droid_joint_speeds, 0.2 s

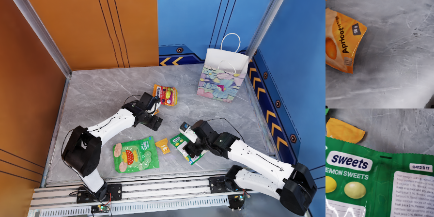R joints 43 59 36 -37 -2 -3, 183 -127 95, 35 36 -87, 72 -69 0, 82. L joints -38 101 71 -37 2 -3, 319 51 89, 30 -26 -92, -58 -81 4, 90. Camera -125 19 954, 51 -3 -86, -7 -100 -1

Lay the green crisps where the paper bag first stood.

[0.00, 0.00, 0.00, 0.00, 0.00, 0.00, 0.13, -0.09, -0.42, -0.34, -0.25, -0.06, -0.18, 0.08]
